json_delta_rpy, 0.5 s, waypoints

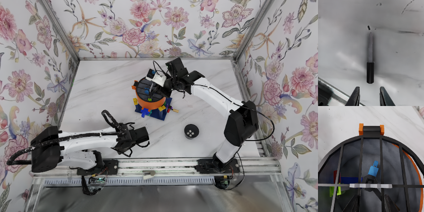R 340 9 208, 29 64 -71, 94 -33 9, 33. L 106 169 56, 24 17 -96, 57 -82 0, 27. Camera -159 4 903, 50 -1 -87, -1 -100 0

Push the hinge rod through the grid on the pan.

{"right": {"position": {"x": 1.1, "y": 5.2, "z": -5.4}, "rotation": {"roll": 2.4, "pitch": 4.5, "yaw": 0.9}, "grip": 0.00}, "left": {"position": {"x": 0.2, "y": 0.7, "z": 0.3}, "rotation": {"roll": -0.3, "pitch": 0.5, "yaw": 0.1}}}
